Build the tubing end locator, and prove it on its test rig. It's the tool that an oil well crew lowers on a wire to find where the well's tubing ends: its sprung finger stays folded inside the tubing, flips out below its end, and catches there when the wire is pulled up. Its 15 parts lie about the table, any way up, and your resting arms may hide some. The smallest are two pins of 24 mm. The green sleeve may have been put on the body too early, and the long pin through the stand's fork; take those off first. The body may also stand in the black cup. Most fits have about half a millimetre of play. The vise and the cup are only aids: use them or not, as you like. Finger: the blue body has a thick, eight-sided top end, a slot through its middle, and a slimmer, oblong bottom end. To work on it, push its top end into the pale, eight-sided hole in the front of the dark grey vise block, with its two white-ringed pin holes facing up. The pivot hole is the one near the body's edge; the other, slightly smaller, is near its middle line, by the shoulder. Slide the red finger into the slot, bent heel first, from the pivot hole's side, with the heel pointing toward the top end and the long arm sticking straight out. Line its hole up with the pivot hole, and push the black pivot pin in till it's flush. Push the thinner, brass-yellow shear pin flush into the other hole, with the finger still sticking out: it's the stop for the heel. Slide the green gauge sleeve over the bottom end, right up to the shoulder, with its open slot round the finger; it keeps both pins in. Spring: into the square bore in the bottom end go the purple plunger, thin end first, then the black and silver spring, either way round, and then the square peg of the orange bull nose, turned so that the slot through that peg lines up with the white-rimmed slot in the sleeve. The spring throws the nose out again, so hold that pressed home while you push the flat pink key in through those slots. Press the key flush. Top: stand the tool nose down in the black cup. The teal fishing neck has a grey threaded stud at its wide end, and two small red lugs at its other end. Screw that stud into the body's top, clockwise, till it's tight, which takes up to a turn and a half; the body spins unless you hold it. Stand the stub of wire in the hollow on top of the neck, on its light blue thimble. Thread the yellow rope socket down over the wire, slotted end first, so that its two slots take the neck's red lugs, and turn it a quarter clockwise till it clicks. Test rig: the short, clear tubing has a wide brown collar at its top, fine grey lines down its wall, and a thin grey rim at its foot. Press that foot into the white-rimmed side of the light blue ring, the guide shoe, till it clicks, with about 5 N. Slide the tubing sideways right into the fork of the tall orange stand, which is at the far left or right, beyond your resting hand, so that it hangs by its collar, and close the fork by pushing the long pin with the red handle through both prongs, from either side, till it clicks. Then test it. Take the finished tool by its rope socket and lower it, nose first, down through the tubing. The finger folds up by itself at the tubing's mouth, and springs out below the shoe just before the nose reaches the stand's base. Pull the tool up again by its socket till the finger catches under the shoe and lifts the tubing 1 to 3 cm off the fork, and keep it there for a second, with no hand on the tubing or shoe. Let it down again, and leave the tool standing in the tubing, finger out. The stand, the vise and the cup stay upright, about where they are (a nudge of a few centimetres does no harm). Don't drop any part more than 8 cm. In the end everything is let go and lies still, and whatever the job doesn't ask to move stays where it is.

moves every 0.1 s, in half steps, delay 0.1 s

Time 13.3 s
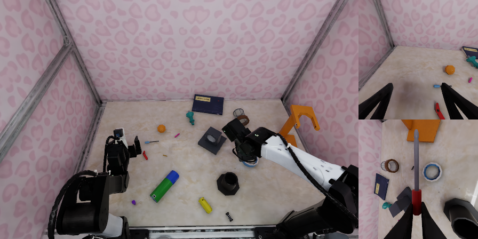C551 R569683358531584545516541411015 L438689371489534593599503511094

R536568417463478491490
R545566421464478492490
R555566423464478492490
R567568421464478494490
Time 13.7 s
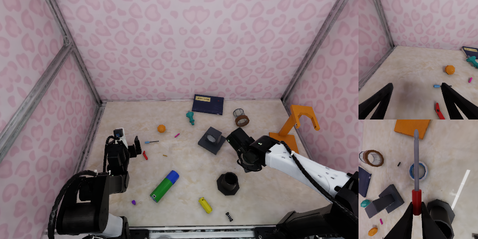C551 R573691347528589536528528408015 L438689371489534593599503511094

R569566426465476495490
R567564430465476495490
R566562432467476495490
R549550444472480495490
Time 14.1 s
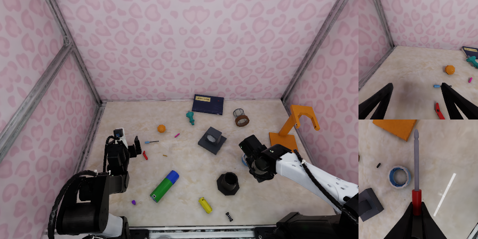C551 R584699338528592526537514408015 L438689371489534593599503511094

R543546448476480497490
R538544453477482497490
R541544452477486497490
R538540455479488498490
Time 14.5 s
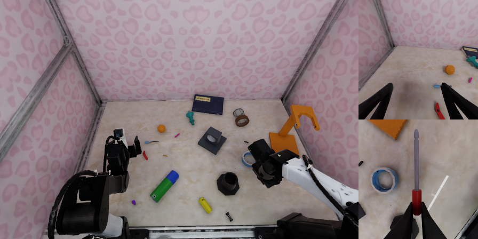C551 R590704333528594520544506411015 L438689371489534593599503511094

R529536460481488499490
R525534460483490500490
R520532463485492500490
R514528465487496501490
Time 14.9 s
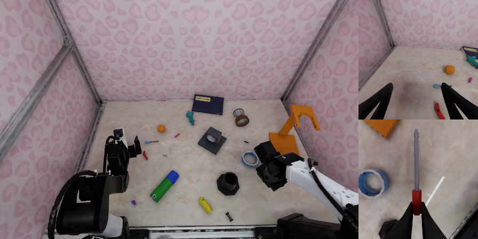C551 R595706330528595517549501413015 L438689371489534593599503511094

R511530468487498501490
R508534471488500502490
R508538471489500500490
R508538471489500500490
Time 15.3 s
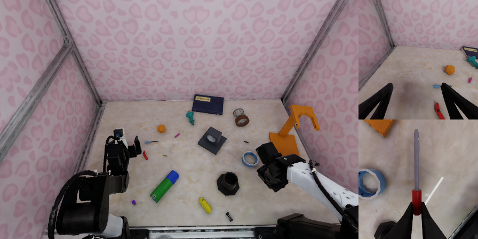C551 R596708330527595517551500414015 L438689371489534593599503511094

R508532471489502500490
R507526473489502500490
R508524471487502499490
R508524471487502499490
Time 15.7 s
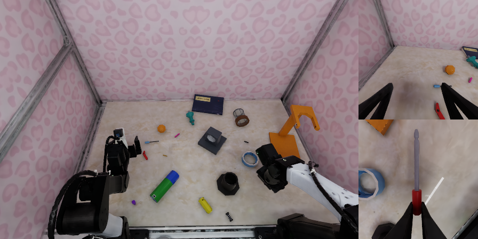C551 R596709330527595517552501414015 L438689371489534593599503511094

R508524471487504501490
R506522474489502500490
R503514482491502501490
R500506489
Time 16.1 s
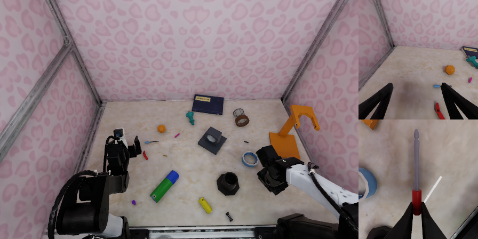C551 R597712327527595513551498414015 L438689371489534593599503511094

R500502494
hold
hold
hold
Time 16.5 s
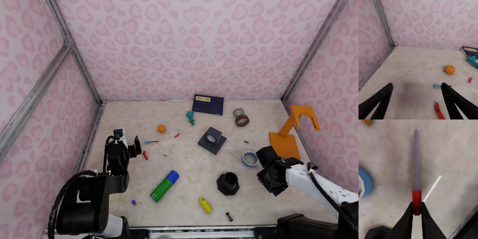C551 R596712326527595512551497414015 L438689371489534593599503511094

R501510498
R501516498501500498490
R500522500
R500516504
R500512511505502498490
R500512511506500496490
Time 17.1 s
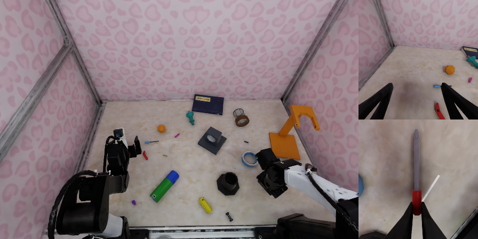C551 R597715325528596510551494414015 L438689371489534593599503511094

R501516509506500496490
R501518509506500496490
R502512512507502494490
R502504512507502494490
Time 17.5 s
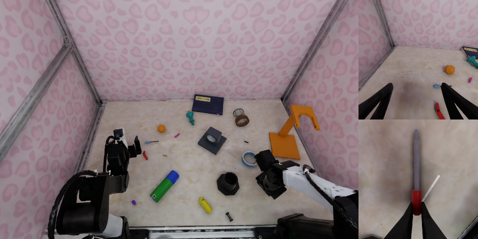C551 R597718324528596510551494414015 L438689371489534593599503511094

R502500512506502496490
R501500509505500498490
R503500508
R502500505
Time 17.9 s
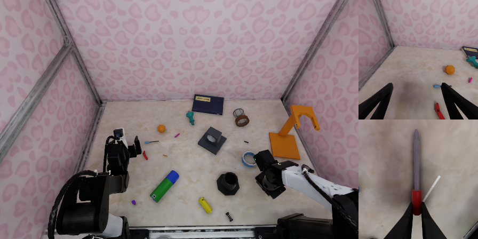C551 R597718325528595511551495414015 L438689371489534593599503511094

R502500505
R503498503
R503498503
hold
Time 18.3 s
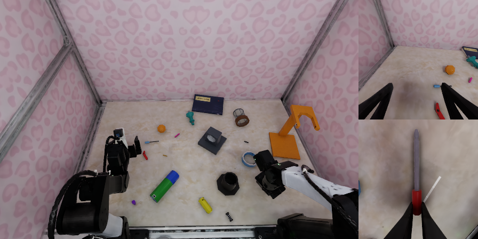C551 R597718326529595512551496414015 L438689371489534593599503511094

hold
hold
R500500500500502500514
R500500500500502500510
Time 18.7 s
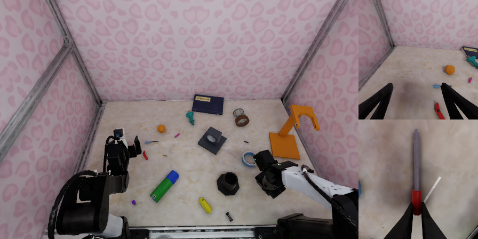C551 R597718326529595513551496414015 L438689371489534593599503511094

R500500500500500500508
hold
hold
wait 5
R502480501 L519504475490510503468
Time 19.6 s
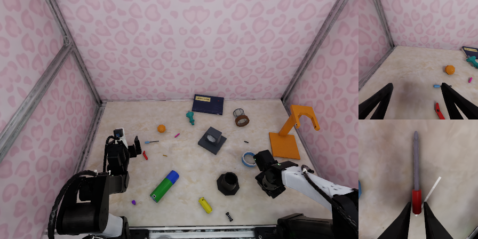C551 R597718326530595513550496414025 L438689371489534593599503511094

R503458503 L538506453482520508468
R504454506 L538508449482520508484
R505442509 L546520439474526511500
R507438503 L553540429462530513500
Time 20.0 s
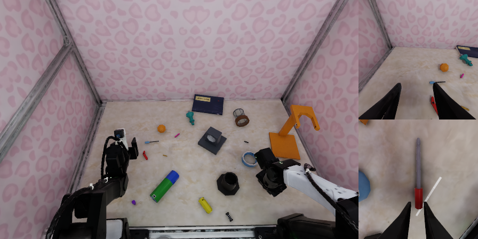C551 R597714327529595514551497414025 L441685367494535593600505505063

R509448499 L544544434463526511500
R505464498 L547542426462528513500
R505482493 L551548422458530513500
R505488493 L545542432462526513500
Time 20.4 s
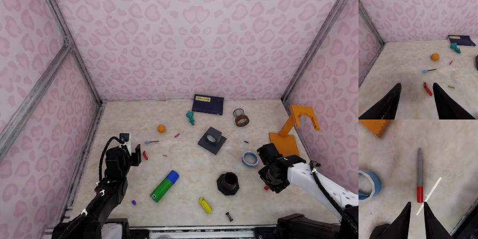C551 R598708328529595514551497414025 L447685358504546589599509492063

R503488499 L546532430464528514500
R501488503 L546526428462528513500
R501488503 L539514440469524511500
R500488504 L542512435469526511500
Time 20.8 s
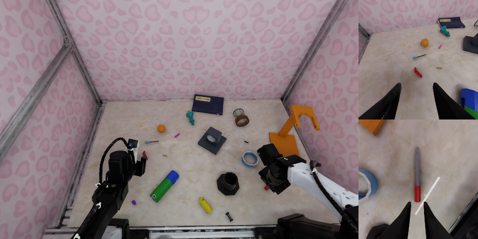C551 R598708327530595512551495414025 L454688348513559580597511477063

R500492504 L545520427466528514500
R499496502 L539518436471526512500
L539520431471526514500
L538524427469526513500
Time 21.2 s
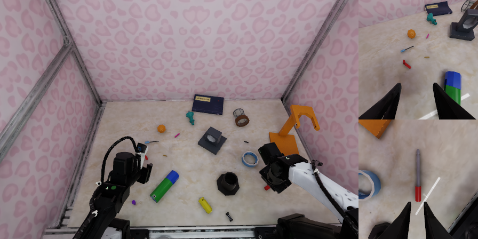C551 R598707327530595513551496414025 L460688341520568571592511463063

L534520436473524513500
L531522435473522513500
L528526436475522514500
L527526438475520514500
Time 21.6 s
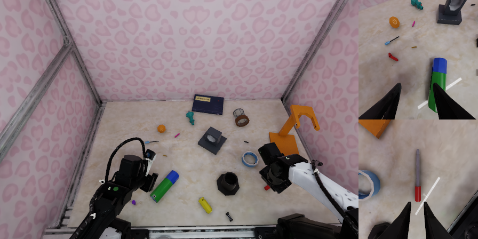C551 R598707327530595513551496414025 L468691331526578556585509448063

L519526447478516513500
L512522460483510510500
L509518467486506507500
L507518473488504508500
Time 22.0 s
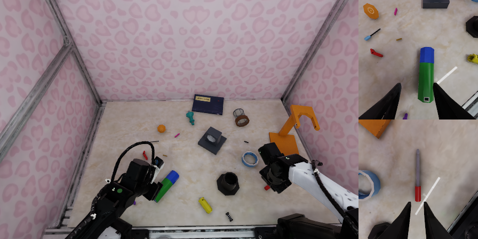C551 R598707327530595513551496414025 L472694324529583547578507438063

L503520477488502508500
L500520478488502508500
L498520480488502508500
L498520480491502507500
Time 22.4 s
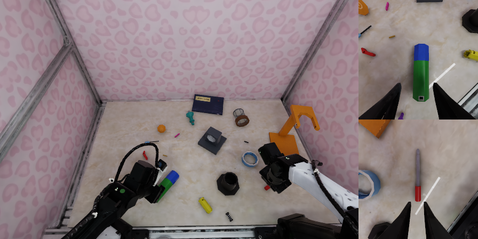C551 R598707327530595513551496414025 L475696321530586542576506435063

L500520478491502507500
L498520480491502507500
L493520484491500507500
L488518487493498508500
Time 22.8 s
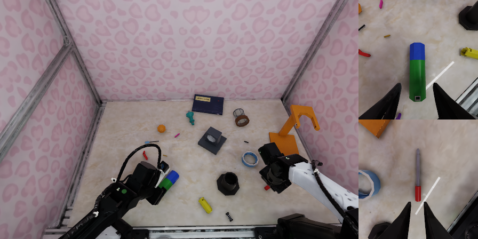C551 R598707327529595513551496414025 L476696320531586540574505433063

L488516487493498508500
L487516488493498506500
L490514487493498506500
L489514489493498506500
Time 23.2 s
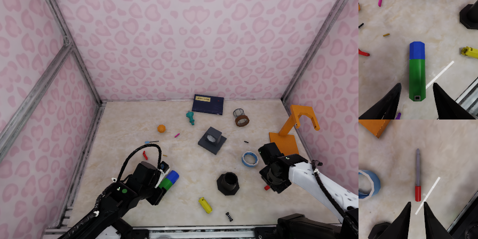C551 R598707327529595513551496414025 L476697320530587539574505433063

L491512490496498505500
L492510493496498505500
L494510493
L494508493
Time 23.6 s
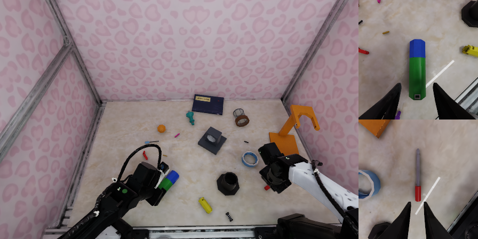C551 R598707327529595513551496414025 L475698319529588538574505433063

L495508496
L497504497
hold
hold
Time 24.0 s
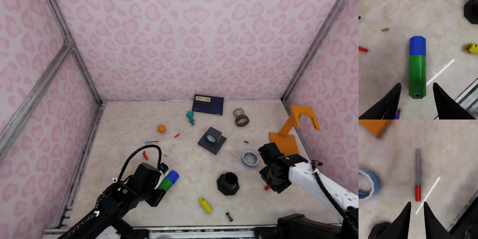C551 R598707327529595513551496414025 L475698318527589537575505434063

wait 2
L505522504
L506538507500502500500
L509548510
L510524517
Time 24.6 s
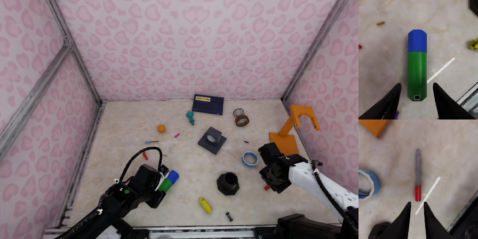C551 R598707327529595513551496414025 L474703317525591534574504433063

L516510524510502496500
L517506526511502494500
L515512521510500496500
L514512519509500495500
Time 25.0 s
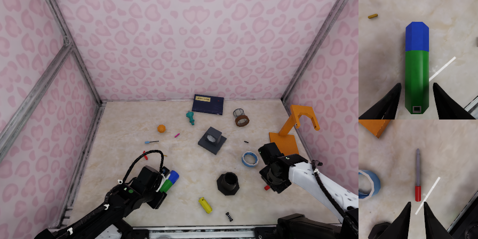C551 R598707327529595513551496414025 L475708318525591534574505433063

L512510518509500495500
L511508520509500495500
L511506520509500495500
L511506520509500495500
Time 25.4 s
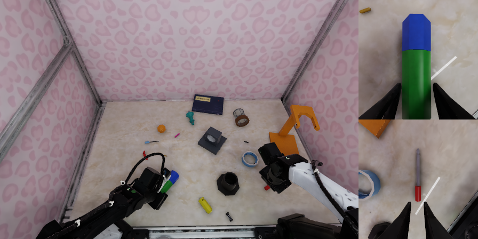C551 R598707327529595513551496414025 L475712319524591533574505433063

L510502517509500495500
L509496515508500497500
L507492514506500496500
L508492512506500496500
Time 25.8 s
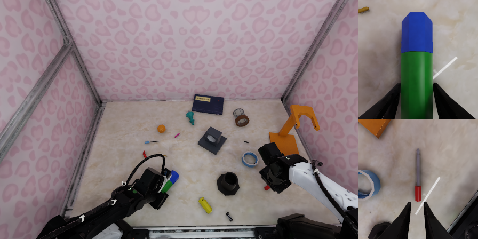C551 R598707327529595513551496414025 L476713319525591534574505433063

L506492511506500496500
L506492511506500496500
L505494509
L504496506
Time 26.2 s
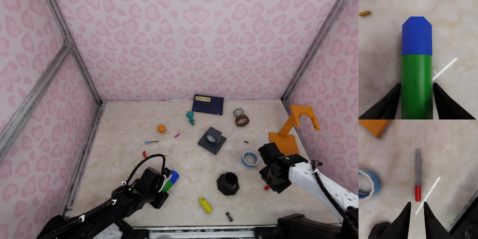C551 R598707327529595513551496414025 L476713320526590536574506433063

L501498503
hold
hold
L500500500500500500460
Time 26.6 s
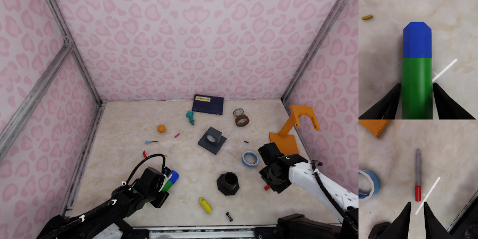C551 R598707327529595513551496414025 L477712321526589537574506433063

L500500500500500500460
L500500500500500500460
L500500500500500500460
L500500500500500500460
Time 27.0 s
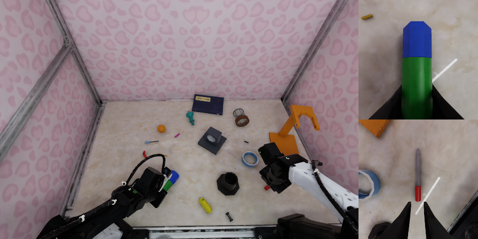C551 R598707327529595513551496414025 L477712321526589537574506433044

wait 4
R474490511515498500500 L502478501
R448478522529494497500 L502456501
R452480522528496496500 L501456503
R455478527534500496500 L523448522
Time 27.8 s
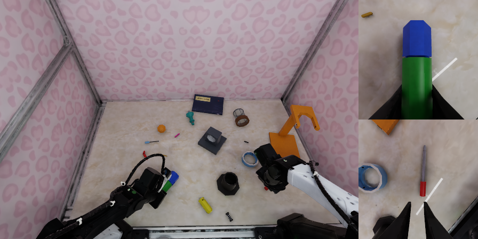C551 R592705328528594521556502417025 L476711320525590536574506433044

R452476532539504494500 L544446540
R460478529535504495500 L543452539
R456474534539504494500 L555450550507496494490
R453468541543506494500 L560448559507494492490
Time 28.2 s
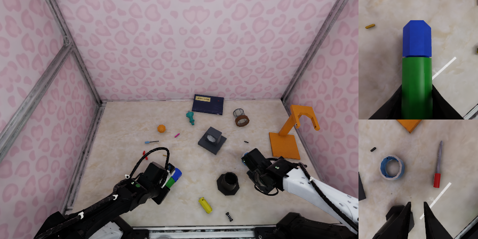C551 R583702331527590535559513420025 L480707322524591534573505432044

R459472537539504494500 L554454552507496492490
R461472538538506496500 L561452562510496491490
R465472540538506496500 L568452566510494491490
R456470540541502495500 L580450574510494491490
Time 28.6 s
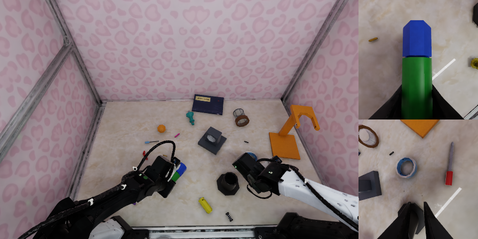C551 R576699335527583549560525424025 L486704328524591533574505433044

R449466542543502496500 L588452581513494488490
R449464542545502497500 L589456584513494488490
R449462542545502497500 L588464581513494488490
R450462542546502497500 L588470581513494488490
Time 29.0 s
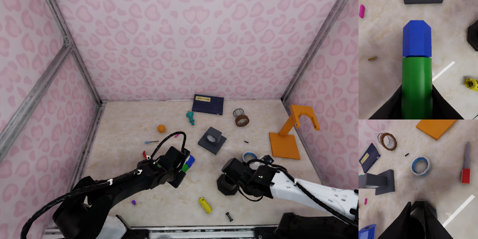C551 R567696339526574562563536431025 L496702336523591534575505434044

R449460542546502497500 L590474582513494488490
R449460540545502497500 L586476580513494488490
R465466533536504497500 L567474564513494488490
R484472524527504498500 L559474556513494488490
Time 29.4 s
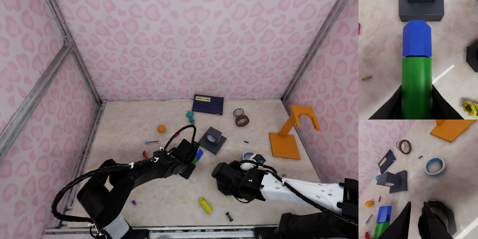C551 R559692344525562574565546439025 L507703345523591535576505435044

R498480516518504499500 L554476552513496490490
R500486511513504499500 L558478554513496490490
R501490509512504498500 L555476550513496490490
R501490507510502496500 L548474546513496490490
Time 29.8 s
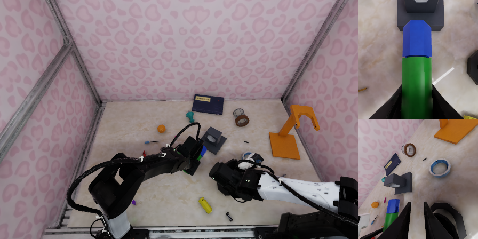C551 R557690345525558577564549441025 L511705349523590536577505436044

R500494504508502497500 L544472541513498490490
L540472540511498489490
L538472539511498489490
L537472541511498489490
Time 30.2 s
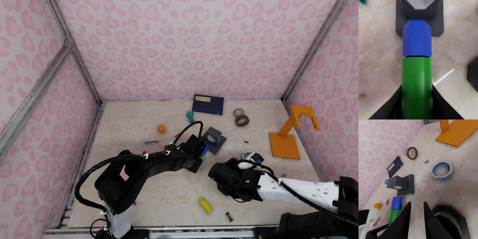C551 R557688346527554580564552443025 L514706352524590536577505437044

L537472541511496489490
L534470540511496489490
L529470535511498489490
L527468530512498492490
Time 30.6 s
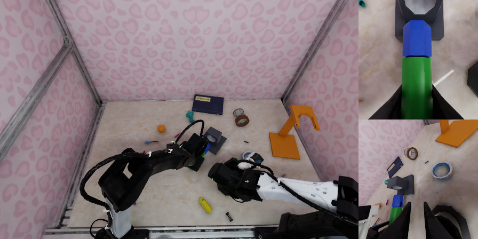C551 R557688347527554580564552443025 L516706354524590537578505437044

L525468529510498491490
L525468529510498491490
L523470529510498491490
L519476523509498493490
L511486515506498496490
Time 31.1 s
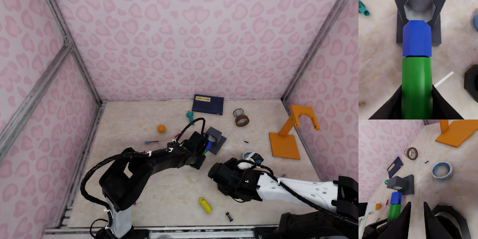C551 R557689347527554580564552443025 L518703357526588539578505438044

L505494509
L503498503
hold
hold
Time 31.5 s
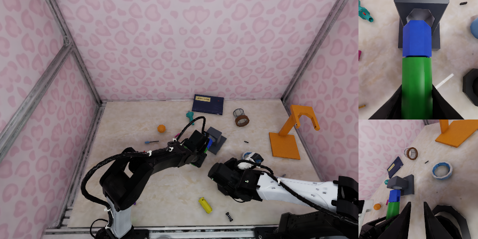C551 R557689347527554580564552443025 L519702358527587541579505439044

hold
L506498500
L510496502503502499490
L514496502
L515496500
L514498497
L508500497
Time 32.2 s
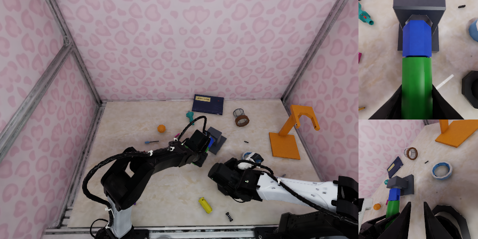C551 R557689346527554580564551443025 L521702359527587542579505438044

L503500497
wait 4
L504502500
L506504502
L504504506
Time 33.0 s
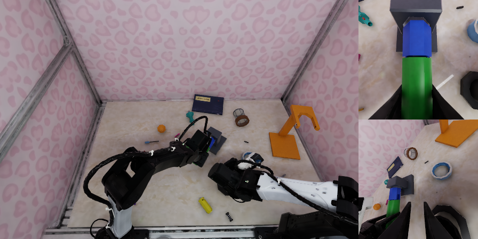C551 R558689346527554580564551443025 L522702359527587542578505438044

L501502507
L501502507
L501502507
L500506504
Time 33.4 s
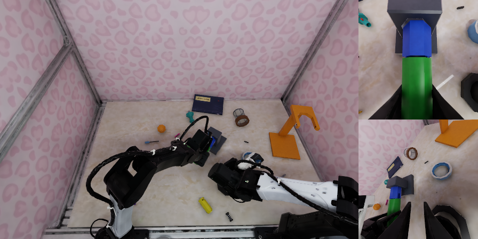C551 R558689346527554580564551443025 L522703359527587542578505438044

L500506504
L500504506498500499490
L501502507497502501490
L503498510
